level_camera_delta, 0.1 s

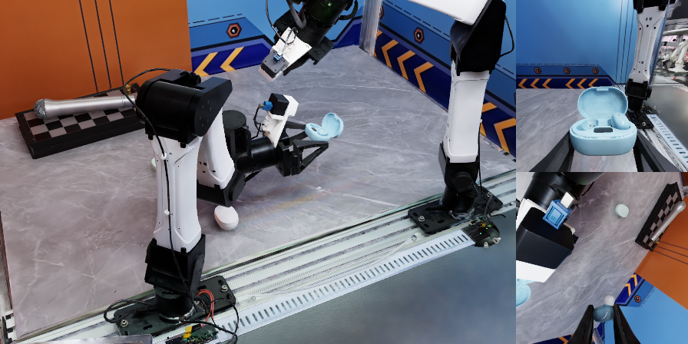R 49 490 958, -40 86 33, -75 -51 42, 19. L 112 624 911, 92 -6 38, 37 -3 -93, 57. Camera 790, 0 61 79, 100 0 0

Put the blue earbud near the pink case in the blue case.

R541492507520490490495 L495493519500499498489
